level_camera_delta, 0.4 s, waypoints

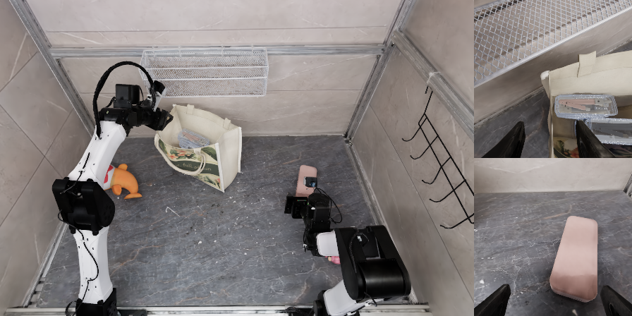R 226 809 509, -2 42 91, 100 3 1, 93. L -266 623 728, 34 60 72, 87 9 -49, 51. Camera 886, -1 76 65, 100 1 0

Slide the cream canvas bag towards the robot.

R500500500 L504519515503500502499
